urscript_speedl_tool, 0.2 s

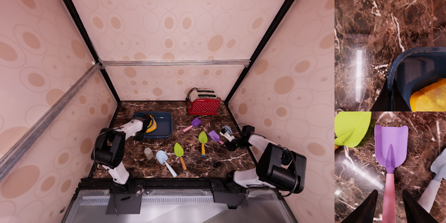R 442 758 310, -21 93 29, 82 0 58, 50. L -235 742 360, -44 89 11, -1 -12 99, 4. Camera 798, 0 77 64, 100 0 0

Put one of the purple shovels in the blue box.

speedl(in_tool([-0.002, -0.002, 0.002, 0.00, 0.00, 0.00]), a=5) # right
rq_move(110) # right
speedl(in_tool([0.000, 0.000, 0.000, 0.00, 0.00, 0.00]), a=5) # left
rq_move(255) # left
